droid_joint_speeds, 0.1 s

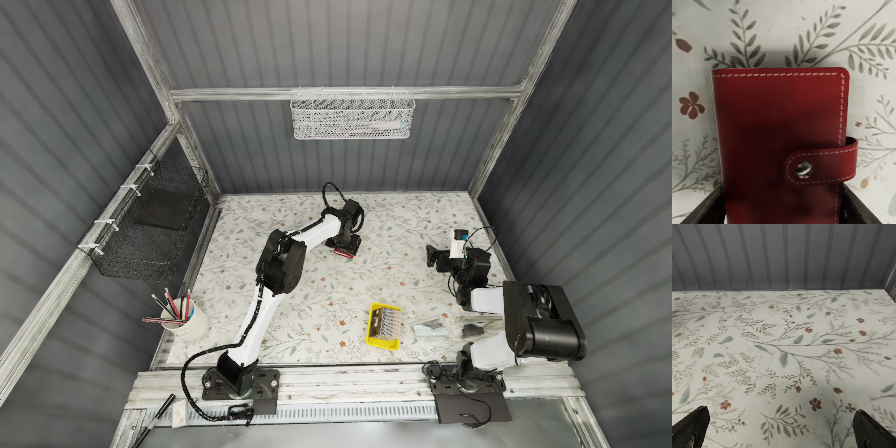R joints -9 83 18 46 -12 0, 372 -321 112, 94 7 -34, 5 -100 -7, 93. L joints -35 141 117 -51 -3 -11, 446 5 20, 24 -11 -96, -41 -91 0, 72. Camera -148 42 876, 64 -1 -77, -2 -100 -1

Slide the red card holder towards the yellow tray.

[-0.07, -0.03, 0.09, -0.27, -0.37, -0.26, 0.09, -0.21, -0.25, -0.43, 0.07, -0.07, -0.49, 0.31]
